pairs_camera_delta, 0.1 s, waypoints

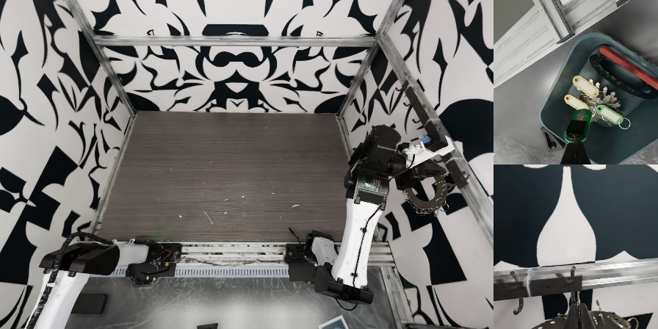R 460 16 561, 99 14 -6, -15 83 -54, 1. L -350 567 558, 25 66 71, -82 -25 52, 2. Camera 964, 2 -53 -85

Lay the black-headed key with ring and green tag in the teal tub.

R: position x=-1 y=+0 z=-1 rotation rx=+0.4 ry=+0.3 rz=+0.0 grip=-1 | L: position x=+2 y=-1 z=-1 rotation rx=-0.5 ry=+0.2 rz=-1.2 grip=-2
